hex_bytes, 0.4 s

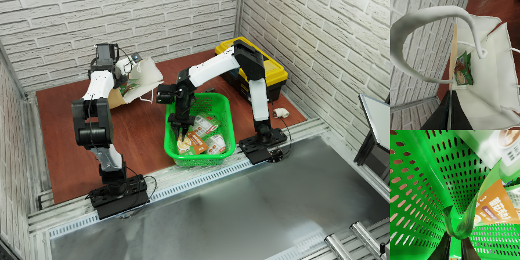R -59 951 895, -9 94 -33, 99 4 -16, 14. L -303 768 1071, -4 58 82, 55 70 -47, 2. Camera 1025, 0 71 70, 100 0 0

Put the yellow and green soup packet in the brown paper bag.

7D980478985E876779FFF7FA7FD8008057F6800FFF
